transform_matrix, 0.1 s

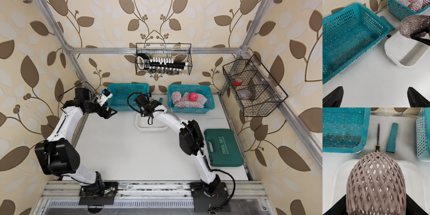R 437 31 151, 61 1 -79, 5 -100 2, 73. L 404 270 230, 53 -49 -69, -67 -74 2, 94. Camera -126 -47 890, 63 1 -78, 0 -100 -1
right matrix: 0.791 0.048 0.609 0.437 0.050 -0.999 0.014 0.031 0.609 0.020 -0.793 0.151; gripper: 0.073
left matrix: 0.521 -0.671 0.527 0.404 -0.454 -0.741 -0.494 0.270 0.722 0.018 -0.691 0.230; gripper: 0.094

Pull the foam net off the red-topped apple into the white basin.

right matrix: 0.787 0.016 0.617 0.430 0.026 -1.000 -0.007 0.048 0.617 0.021 -0.787 0.147; gripper: 0.063
left matrix: 0.521 -0.672 0.527 0.404 -0.454 -0.741 -0.496 0.270 0.723 0.019 -0.691 0.230
